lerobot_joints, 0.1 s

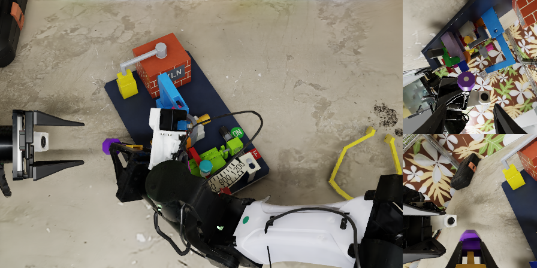R joints 62 110 53 40 20 50, 286 126 126, 72 64 -27, 33 -65 -68, 22. L joints 10 96 56 -52 72 -57, 292 195 140, 15 -94 -30, 88 -2 48, 56. Camera 11 17 709, 46 -3 -89, -3 -100 2
{"right_j1.pos": 61.8, "right_j2.pos": 109.6, "right_j3.pos": 53.1, "right_j4.pos": 40.4, "right_j5.pos": 20.2, "right_j6.pos": 49.9, "right_grip.pos": 23, "left_j1.pos": 10.2, "left_j2.pos": 96.4, "left_j3.pos": 56.5, "left_j4.pos": -52.3, "left_j5.pos": 72.4, "left_j6.pos": -56.6, "left_grip.pos": 59}

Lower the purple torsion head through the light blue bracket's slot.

{"right_j1.pos": 61.8, "right_j2.pos": 109.0, "right_j3.pos": 53.1, "right_j4.pos": 40.3, "right_j5.pos": 20.2, "right_j6.pos": 49.8, "right_grip.pos": 0, "left_j1.pos": 10.1, "left_j2.pos": 96.3, "left_j3.pos": 56.3, "left_j4.pos": -52.0, "left_j5.pos": 72.2, "left_j6.pos": -56.7, "left_grip.pos": 60}
